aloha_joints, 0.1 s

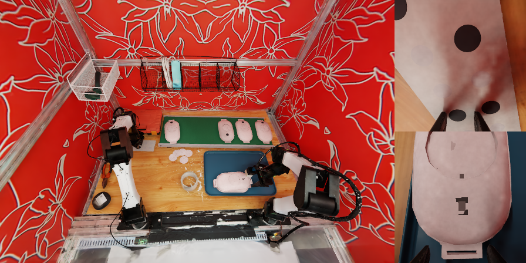R joints -15 80 39 -60 -30 -111, 172 -258 48, -3 54 -84, 100 5 0, 58. L joints 12 129 101 -63 0 -53, 419 391 18, 0 -1 -100, 91 -42 0, 30. Camera -150 61 856, 63 -4 -78, -3 -100 2
[0.205, 2.255, 1.766, -1.094, 0.003, -0.924, 0.34, -0.255, 1.390, 0.674, -1.054, -0.525, -1.934, 0.64]

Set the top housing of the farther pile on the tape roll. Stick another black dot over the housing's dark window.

[0.205, 2.254, 1.740, -1.075, 0.005, -0.921, 0.33, -0.246, 1.393, 0.669, -1.031, -0.527, -1.922, 0.64]
